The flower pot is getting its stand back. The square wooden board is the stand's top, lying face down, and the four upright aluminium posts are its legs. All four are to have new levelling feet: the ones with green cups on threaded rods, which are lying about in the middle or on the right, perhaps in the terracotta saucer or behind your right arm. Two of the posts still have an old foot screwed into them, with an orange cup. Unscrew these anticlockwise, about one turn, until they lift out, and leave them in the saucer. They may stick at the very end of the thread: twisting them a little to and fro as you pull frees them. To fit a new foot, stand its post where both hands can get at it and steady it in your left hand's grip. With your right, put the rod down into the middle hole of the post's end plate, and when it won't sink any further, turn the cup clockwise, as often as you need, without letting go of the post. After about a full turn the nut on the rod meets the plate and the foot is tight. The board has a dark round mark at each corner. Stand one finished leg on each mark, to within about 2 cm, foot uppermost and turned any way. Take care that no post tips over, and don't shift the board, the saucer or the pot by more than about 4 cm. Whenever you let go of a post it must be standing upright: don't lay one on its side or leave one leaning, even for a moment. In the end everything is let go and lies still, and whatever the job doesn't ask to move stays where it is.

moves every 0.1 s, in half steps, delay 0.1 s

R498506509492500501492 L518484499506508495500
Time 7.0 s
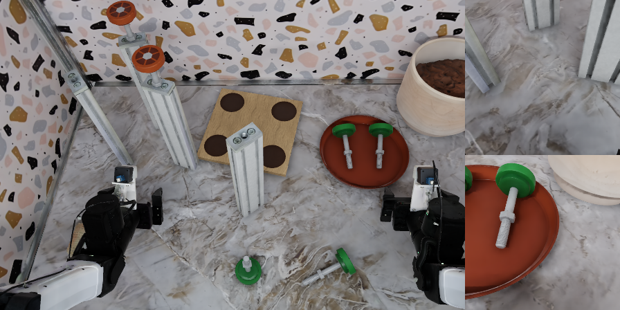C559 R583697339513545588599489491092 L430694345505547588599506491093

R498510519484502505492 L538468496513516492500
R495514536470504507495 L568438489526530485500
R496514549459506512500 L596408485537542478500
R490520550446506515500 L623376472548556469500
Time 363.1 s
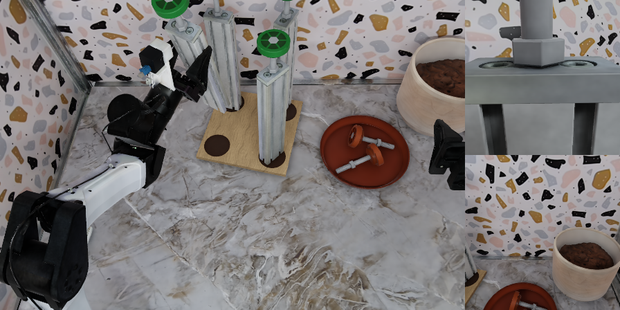C559 R578619329506520598600499494086 L473620384551459575584507447061

L487460460536498489490
L492488474522500494490
L495506484512500497490
L496516489507500498490
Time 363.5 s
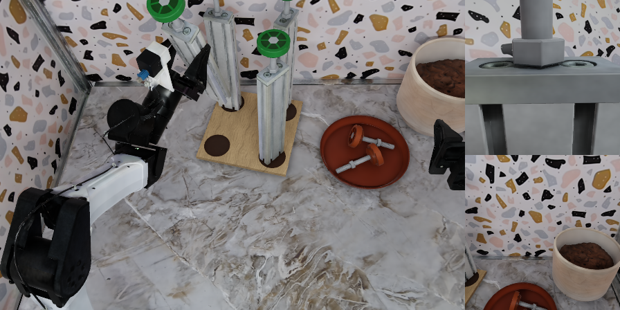C559 R578619329506520598600499494086 L473621384551456574584508447061

L496530495499500502490
L500544500492500504490
L502572507482500507490
L505596514473500510490
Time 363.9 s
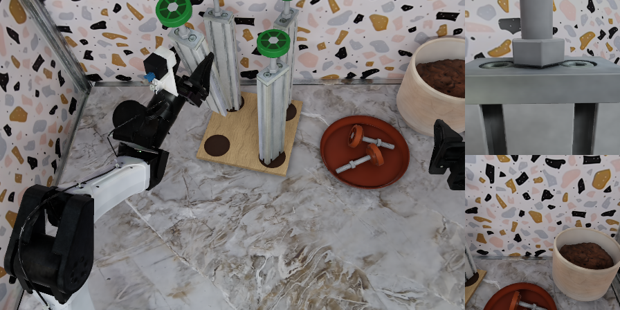C559 R578619329506520598600499494086 L474630387552465578584505446061

L505614514467500510490
L504624511463502512490
L502578501480502507490
L498530493
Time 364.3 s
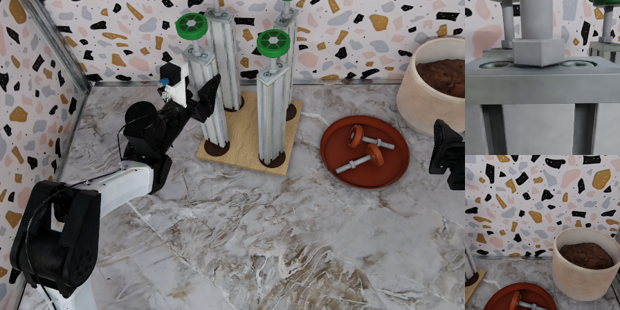C559 R578619329506520598600499494086 L475649390554486583584499446061

L497512490
L497512490
L498512489
L498512489
L500512490
L500512493
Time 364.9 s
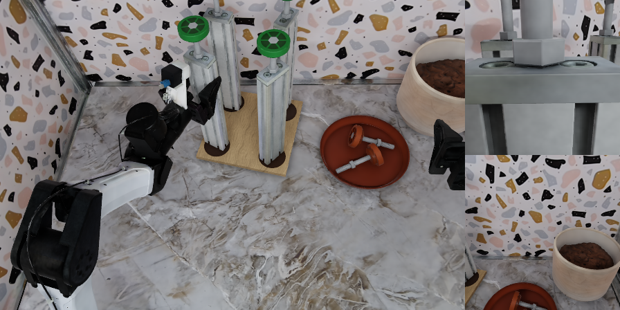C559 R578619329506520598600499494086 L475649389554485583584499446061

L501510496
L500510497
L501510498
L503510500
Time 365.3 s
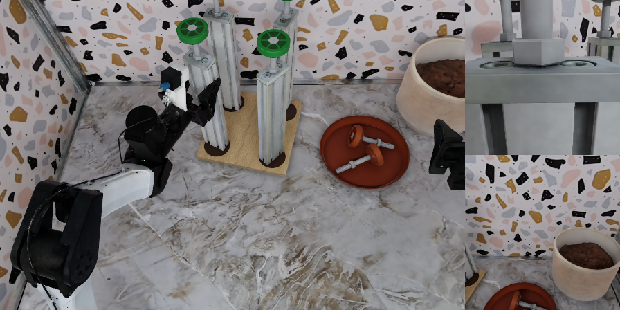C559 R578619329506520598600499494086 L475649389554484583584500446061

L503510500
L502510501
L502510501
L502510501
L502510501
L502510501
L502510501
L500508503496500502514
L499508504496500502506
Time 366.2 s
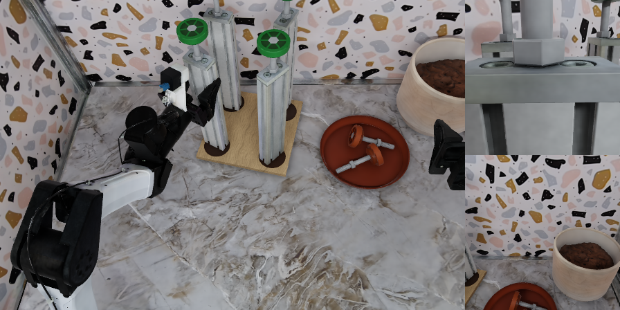C559 R578619329506520598600499494086 L475649389554484583584500446061

L499508504496500502505
L498512506
L498512506
L498514506494498501500
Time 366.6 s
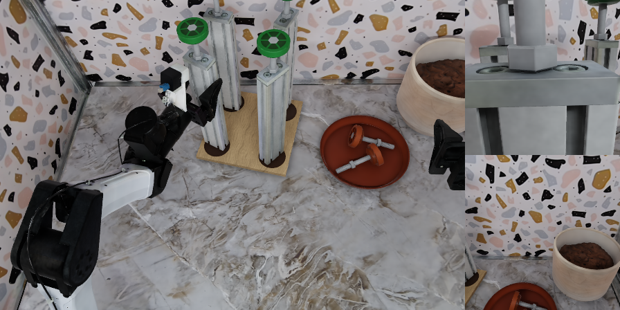C559 R578619329506520598600499494086 L475648388554483582583501445066

L497514508494498501500
L497514508494498501500
L497516508492498501500
L497514508493498500500
L498514506494498501500
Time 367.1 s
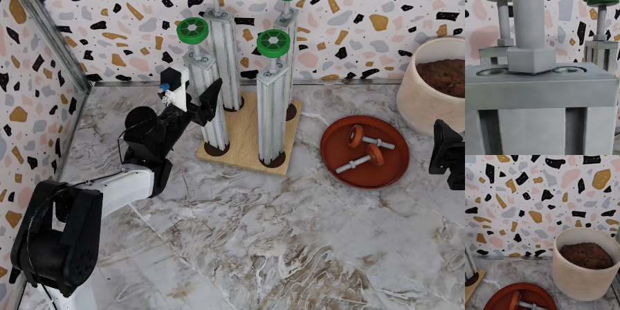C559 R578619329506520598600499494086 L475648388554483582583501445066

L498510506
L498508506
L499506504
L499504504
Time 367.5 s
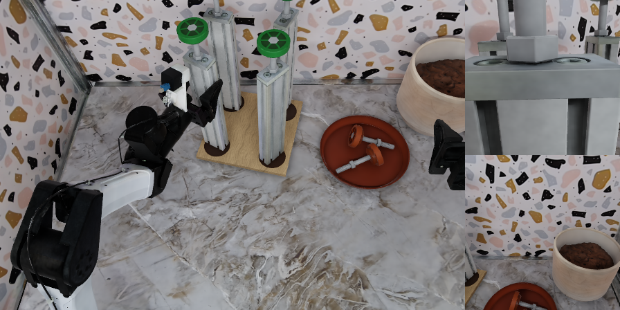C559 R578619329506520598600499494086 L475649389555485582583500445066

L498504503
L499504502
hold
hold
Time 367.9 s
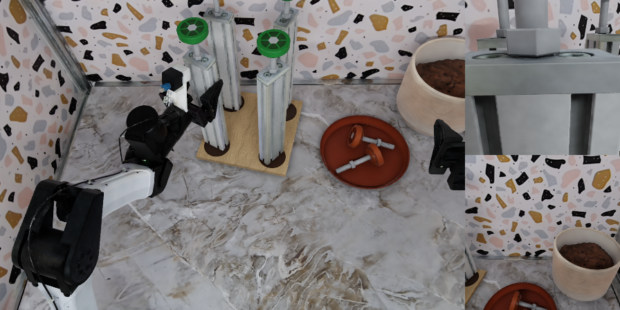C559 R578619329506520598600499494086 L475650389555485582583500445066

hold
hold
L500498500500500500526
L499498502500500500526
L500498500500500500515
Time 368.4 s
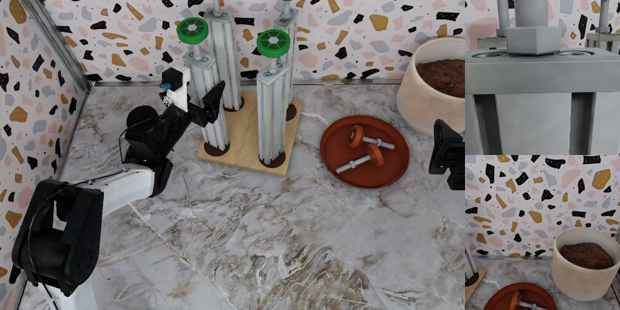C559 R578619329506520598600499494086 L475650389555485582583500445091

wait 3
L495496494
L490496487
L482494474
L476490462
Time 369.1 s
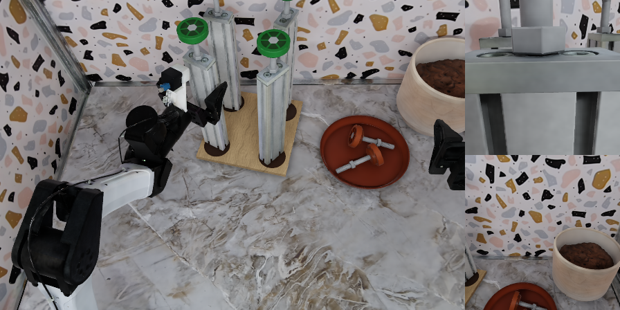C559 R578619329506520598600499494086 L474651389554486583584500446092

L473480450
L472462444505502496500
L471456438508504496500
L472460434508506496500
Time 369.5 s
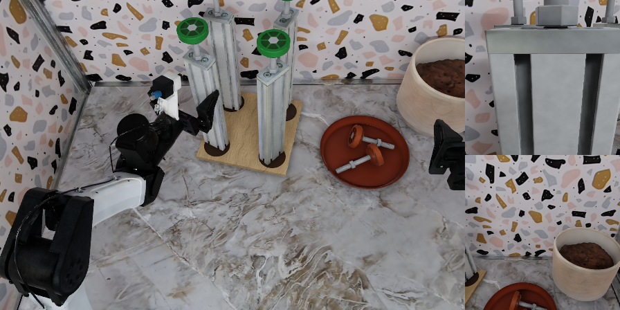C559 R578619329506520598600499494086 L469651383552488584585499447092

L473464432507506498500
L476466435507506498500
L483466442507506498500
L488472453507506498500
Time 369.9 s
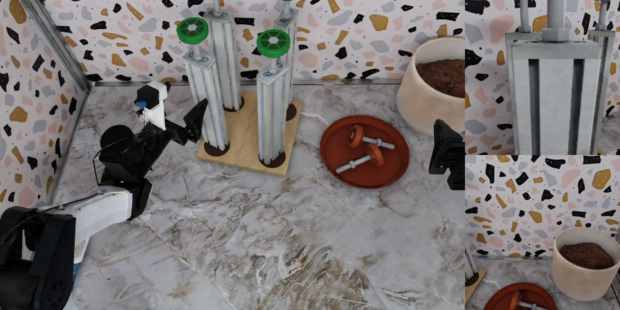C559 R578619329506520598600499494086 L464648376552488584585499447092

L494478465505504496500
L498482473504504498500
L501484476504504498500
L501482478504504498500
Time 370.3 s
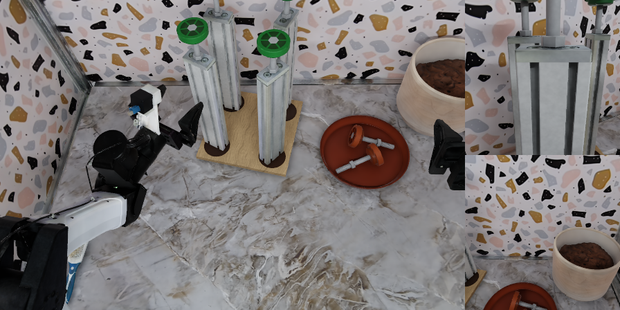C559 R578619329506520598600499494086 L462647374552487584585499447092

L501484478504504498500
L503484480504504498500
L503484480504504498500
L502484484504504498500
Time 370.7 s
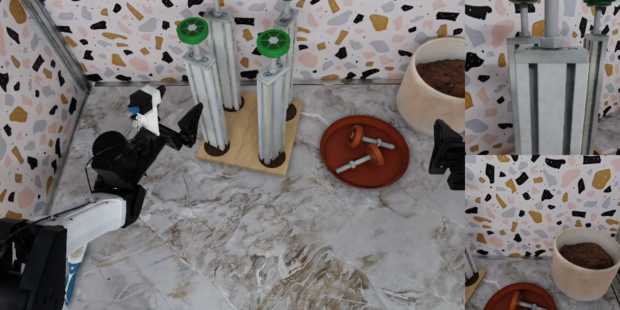C559 R578619329506520598600499494086 L462647373553487584585499447092

L503488490
L502496494
hold
hold
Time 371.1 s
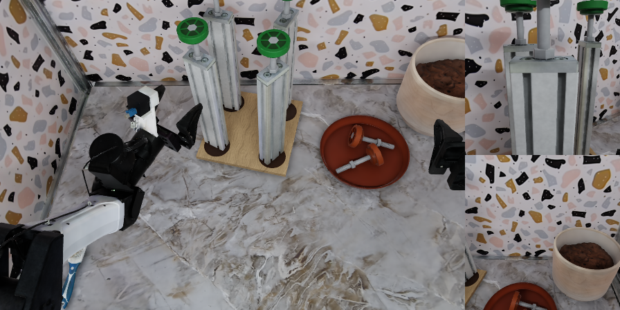C559 R578619329506520598600499494086 L463645371554485583584499445092

hold
hold
hold
hold
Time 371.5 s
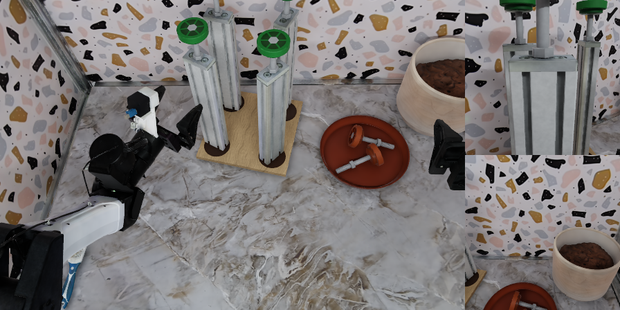C559 R578619329506520598600499494086 L463645371554485583584499445092

hold
hold
hold
hold
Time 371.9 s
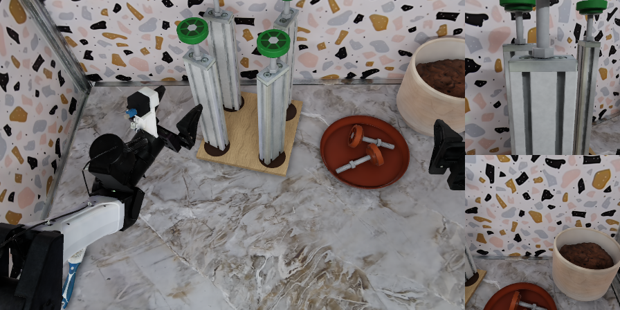C559 R578619329506520598600499494086 L463645371554485583584499445092

hold
hold
hold
hold
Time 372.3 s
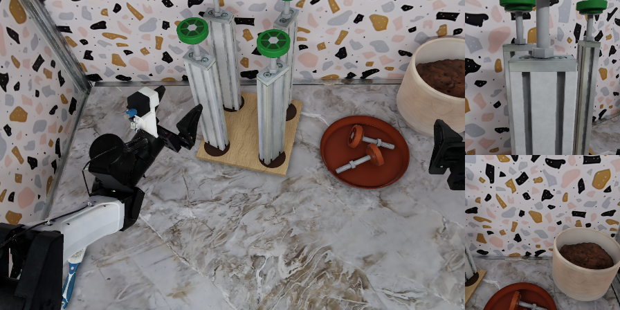C559 R578619329506520598600499494086 L463645371554485583584499445092

done
